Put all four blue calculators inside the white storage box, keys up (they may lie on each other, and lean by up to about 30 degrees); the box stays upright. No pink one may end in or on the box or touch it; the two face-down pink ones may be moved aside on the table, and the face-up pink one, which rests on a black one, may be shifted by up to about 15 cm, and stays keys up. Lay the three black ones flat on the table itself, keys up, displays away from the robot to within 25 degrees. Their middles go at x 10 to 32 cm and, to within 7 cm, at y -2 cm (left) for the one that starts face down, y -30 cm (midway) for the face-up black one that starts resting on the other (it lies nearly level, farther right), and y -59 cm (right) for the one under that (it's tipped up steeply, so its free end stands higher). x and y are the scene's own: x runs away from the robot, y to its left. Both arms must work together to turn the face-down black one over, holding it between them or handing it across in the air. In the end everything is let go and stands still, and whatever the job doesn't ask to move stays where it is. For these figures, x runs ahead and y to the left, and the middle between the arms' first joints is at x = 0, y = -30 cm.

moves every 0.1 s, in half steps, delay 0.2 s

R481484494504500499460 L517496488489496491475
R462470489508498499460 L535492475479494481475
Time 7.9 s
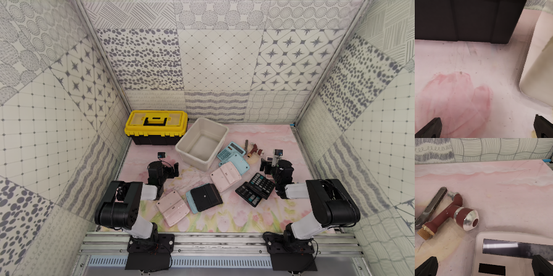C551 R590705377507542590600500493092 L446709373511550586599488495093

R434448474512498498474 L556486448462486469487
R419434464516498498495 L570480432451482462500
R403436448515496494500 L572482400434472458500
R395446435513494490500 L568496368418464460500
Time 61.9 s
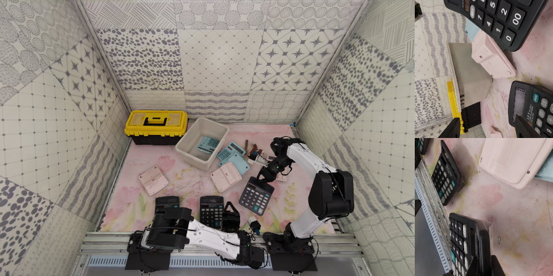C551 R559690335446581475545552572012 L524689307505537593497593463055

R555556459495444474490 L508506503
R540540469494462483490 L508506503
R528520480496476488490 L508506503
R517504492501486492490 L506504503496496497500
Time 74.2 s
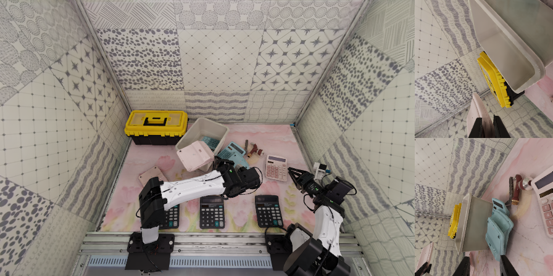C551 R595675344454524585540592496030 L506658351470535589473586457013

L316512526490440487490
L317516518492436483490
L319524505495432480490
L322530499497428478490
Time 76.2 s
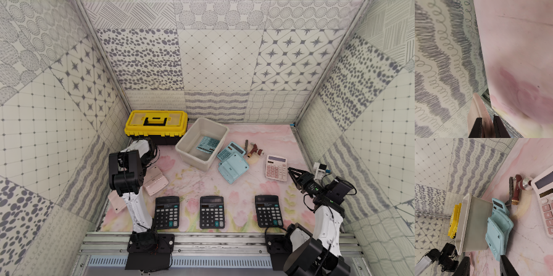C551 R595675344454524585540592496030 L394704347430562464569571490013

L502504482486502500490
L501504480486502500490
L500504482486502500490
L500502482486502502490
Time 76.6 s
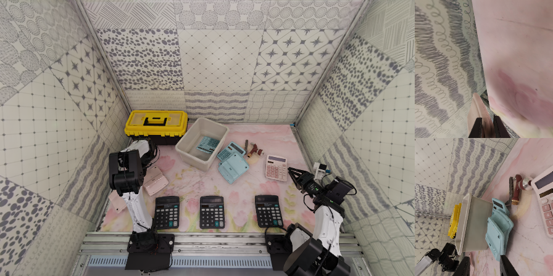C551 R595675344454524585540592496030 L394704347431563465570571491013

L500500488490502501490
L499496490492502501490
L498494496
L498494498
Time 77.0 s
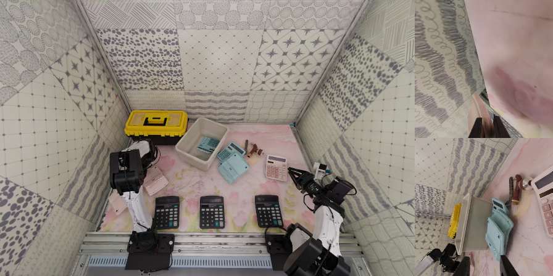C551 R595675344454524585540592496030 L395705345431562462570570487013

L498496500
L498496502
hold
hold
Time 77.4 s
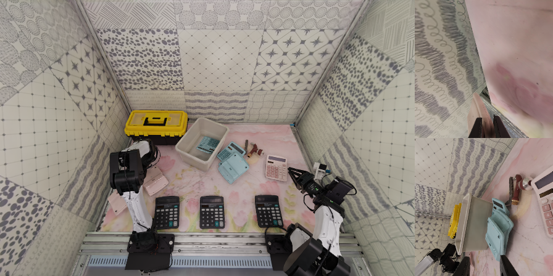C551 R595675344454524585540592496030 L394705344431561461570570486013

hold
hold
R484512514500490498518 L496522499509490507490
R467526528502480498518 L494544497518480514490
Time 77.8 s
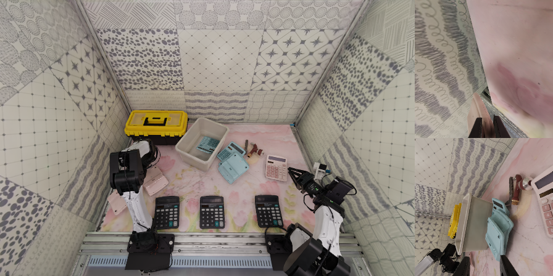C551 R595675344454524585540592496030 L394705344430560461569571486013

R439546546505468495510 L491558495522474517490
R423558556509462493500 L490562497527472519490
R403560563517460488500 L493554507529478508514
R396558566524462485500 L496548517530484496500
